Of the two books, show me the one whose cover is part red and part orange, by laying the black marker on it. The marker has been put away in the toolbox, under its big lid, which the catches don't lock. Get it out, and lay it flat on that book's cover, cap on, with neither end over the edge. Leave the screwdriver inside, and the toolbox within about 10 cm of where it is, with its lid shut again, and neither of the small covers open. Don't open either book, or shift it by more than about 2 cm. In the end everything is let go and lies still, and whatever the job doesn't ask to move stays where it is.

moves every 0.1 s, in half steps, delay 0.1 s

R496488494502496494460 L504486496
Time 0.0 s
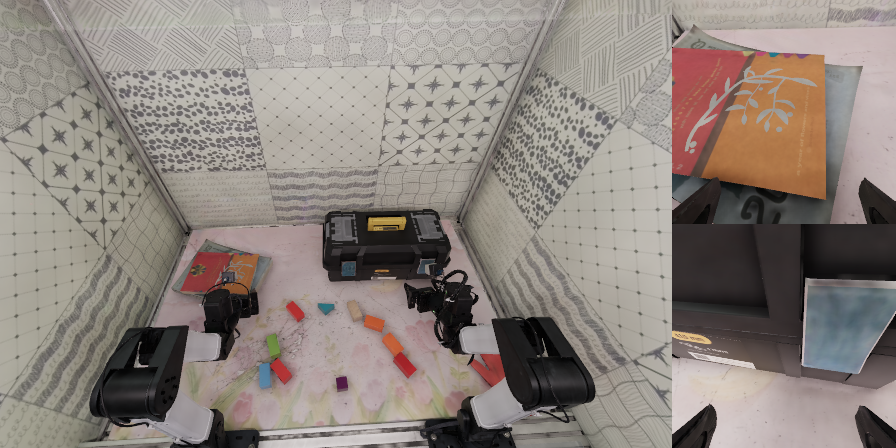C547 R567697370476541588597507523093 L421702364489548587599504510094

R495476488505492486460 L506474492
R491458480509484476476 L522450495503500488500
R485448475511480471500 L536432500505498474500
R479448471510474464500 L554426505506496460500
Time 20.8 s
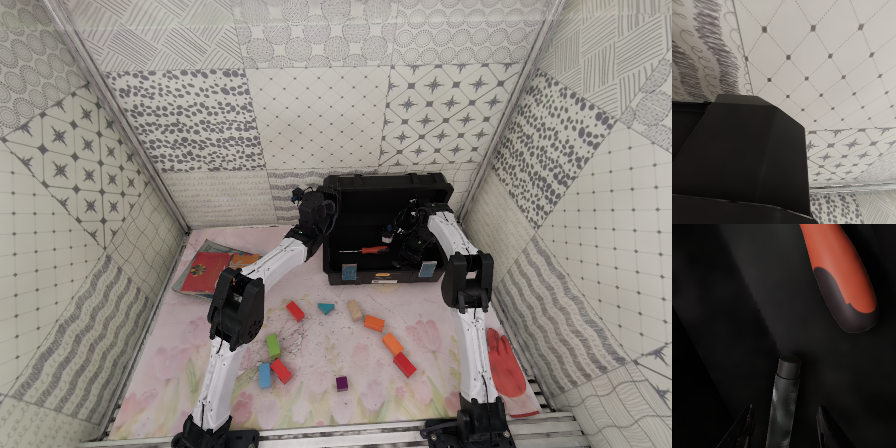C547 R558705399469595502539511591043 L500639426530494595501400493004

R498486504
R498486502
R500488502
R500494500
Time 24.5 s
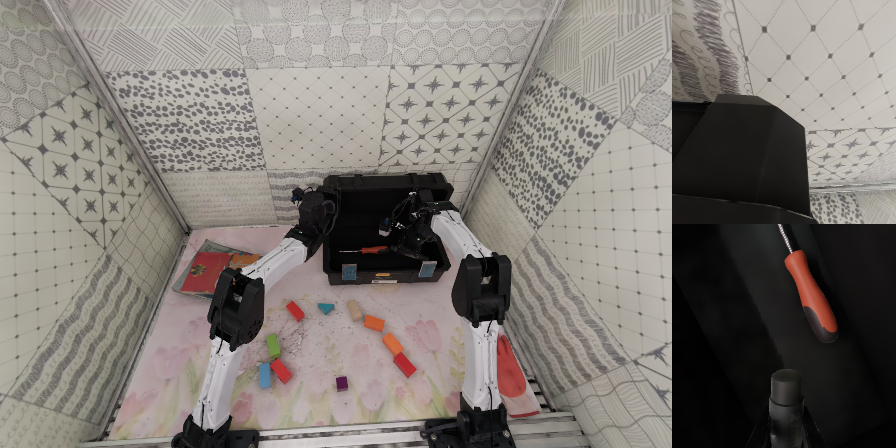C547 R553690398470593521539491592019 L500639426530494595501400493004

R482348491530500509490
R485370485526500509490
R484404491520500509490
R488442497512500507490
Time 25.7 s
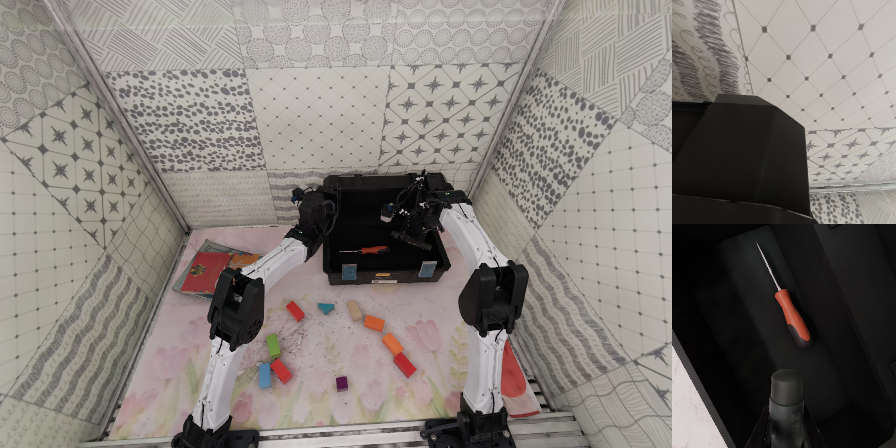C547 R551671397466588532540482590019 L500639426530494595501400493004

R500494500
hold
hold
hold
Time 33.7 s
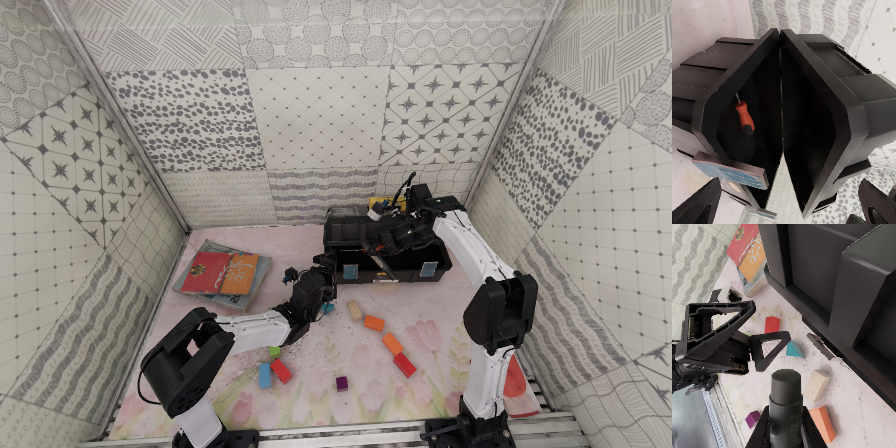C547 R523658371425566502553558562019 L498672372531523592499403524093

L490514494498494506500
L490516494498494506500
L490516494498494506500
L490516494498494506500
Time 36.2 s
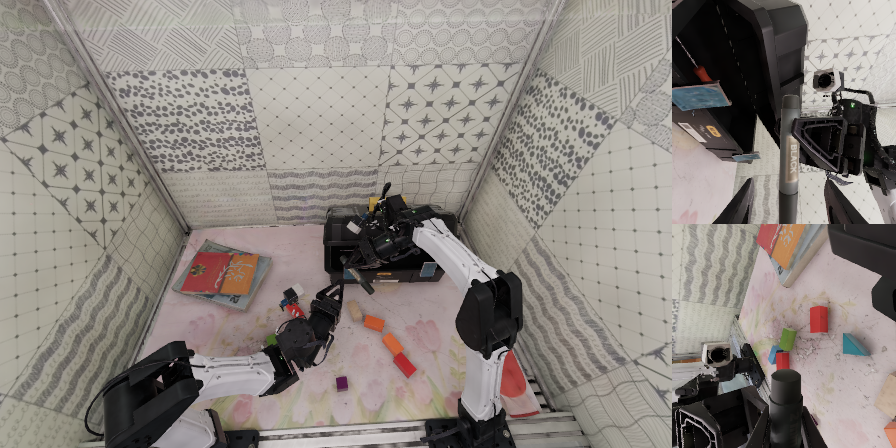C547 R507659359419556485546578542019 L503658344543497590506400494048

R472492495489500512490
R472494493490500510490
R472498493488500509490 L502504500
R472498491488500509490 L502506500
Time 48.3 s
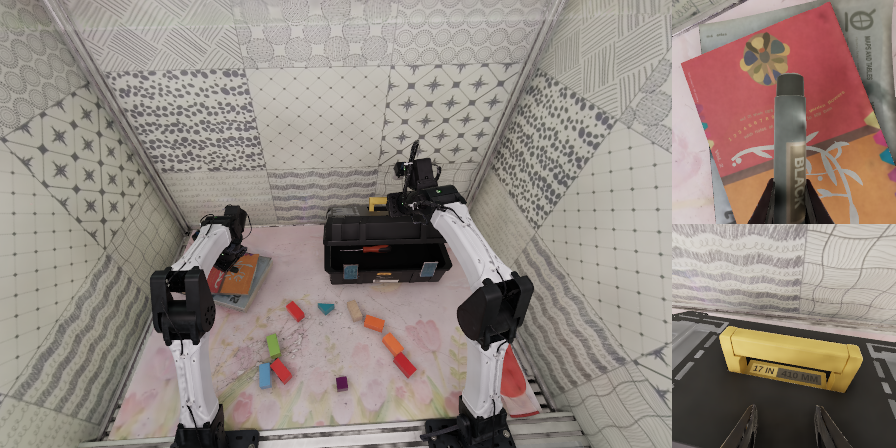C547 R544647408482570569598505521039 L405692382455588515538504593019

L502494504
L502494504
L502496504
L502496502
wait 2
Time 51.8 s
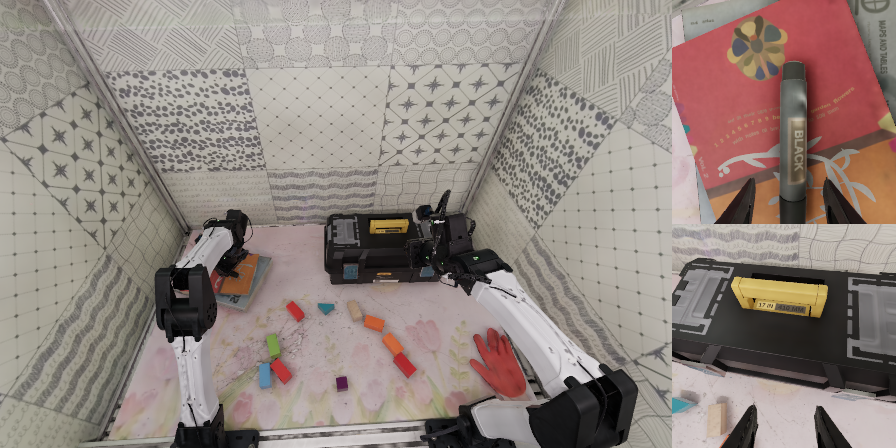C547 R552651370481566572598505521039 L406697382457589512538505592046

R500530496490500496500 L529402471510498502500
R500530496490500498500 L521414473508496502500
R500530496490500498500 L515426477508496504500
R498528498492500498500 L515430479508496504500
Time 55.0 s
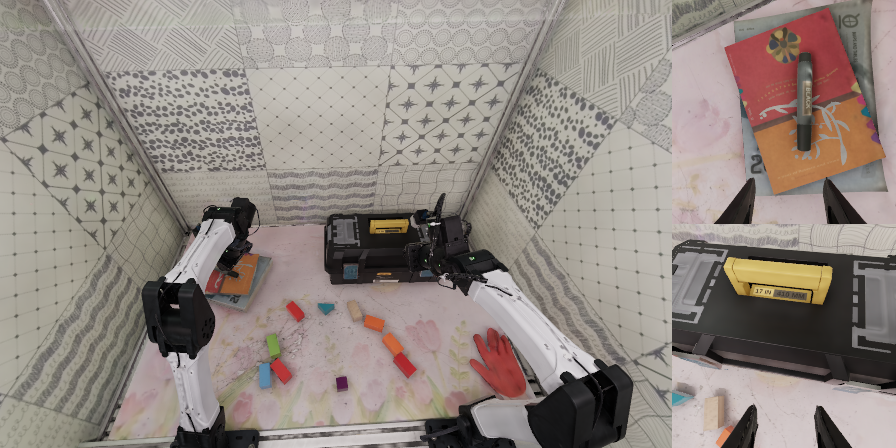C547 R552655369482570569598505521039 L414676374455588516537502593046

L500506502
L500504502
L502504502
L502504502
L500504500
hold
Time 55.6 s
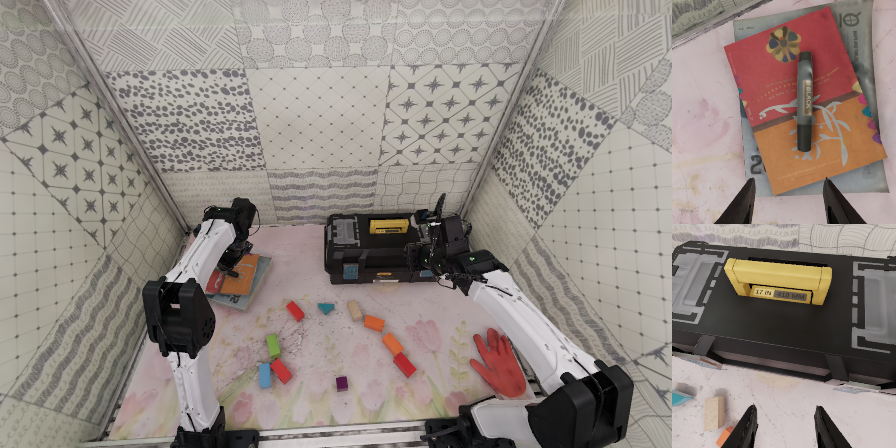C547 R552655369482569570598505521039 L415677374455588516537502593046

hold
hold
hold
hold
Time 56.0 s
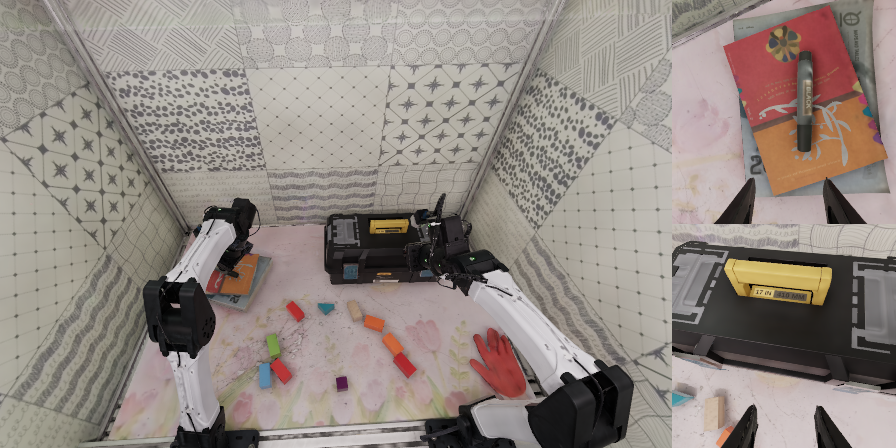C547 R552655369482569570598505521039 L415677374455588516537502593046

done
